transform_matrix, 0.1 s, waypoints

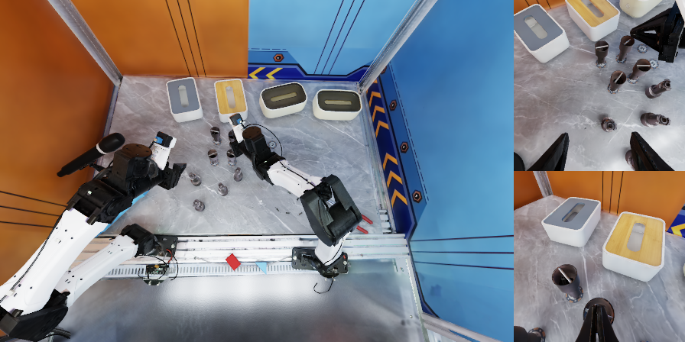R 416 48 122, 68 58 -45, 65 -76 0, 4. L 242 205 214, 66 -24 -71, -34 -94 0, 59. Camera 15 -35 849, 34 -2 -94, 9 -99 5
right matrix: 0.343 0.647 0.681 0.416 0.292 -0.762 0.578 0.048 0.893 0.001 -0.450 0.122; gripper: 0.004
left matrix: 0.671 -0.342 0.658 0.242 -0.242 -0.940 -0.241 0.205 0.701 0.003 -0.713 0.214; gripper: 0.059

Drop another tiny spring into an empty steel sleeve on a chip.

right matrix: 0.342 0.643 0.686 0.414 0.293 -0.766 0.572 0.047 0.893 0.005 -0.451 0.107; gripper: 0.000
left matrix: 0.667 -0.351 0.657 0.242 -0.247 -0.936 -0.249 0.204 0.703 0.004 -0.711 0.214; gripper: 0.060
